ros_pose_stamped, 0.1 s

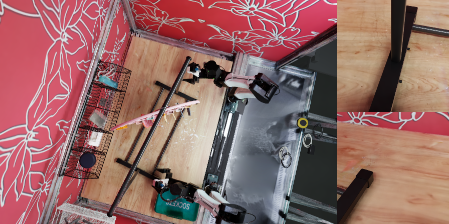R 350 -343 119, 94 16 -32, 18 -98 5, 75. L 349 306 84, 90 5 -44, 7 -100 2, 91. Camera 350 20 1314, 3 -9 -100, -96 -27 0
right_pose: {position: {x: 0.3503, y: -0.3434, z: 0.1194}, orientation: {x: -0.806, y: -0.089, z: -0.584, w: 0.033}}
right_gripper: {position: 0.0746}
left_pose: {position: {x: 0.3492, y: 0.3057, z: 0.0840}, orientation: {x: -0.847, y: -0.035, z: -0.530, w: 0.009}}
left_gripper: {position: 0.0914}

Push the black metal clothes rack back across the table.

right_pose: {position: {x: 0.3455, y: -0.3026, z: 0.1532}, orientation: {x: -0.736, y: -0.232, z: -0.606, w: 0.192}}
right_gripper: {position: 0.0647}
left_pose: {position: {x: 0.3833, y: 0.3072, z: 0.1057}, orientation: {x: -0.800, y: 0.013, z: -0.599, w: -0.020}}
left_gripper: {position: 0.0717}
